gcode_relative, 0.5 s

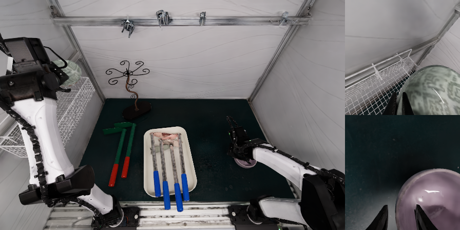R 273 -297 67, 34 -25 -91, -42 -90 9, 38. L 368 495 494, 66 62 -42, 74 -64 23, 9. Camera -58 61 794, 64 -1 -77, -2 -100 0

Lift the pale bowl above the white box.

T1 G91 G1 X-3.1 Y-1.0 Z-9.4 A0.0 B0.6 C0.0 S38.0
T2 G91 G1 X0.5 Y36.1 Z-76.6 A-10.0 B8.1 C3.5 S0.0
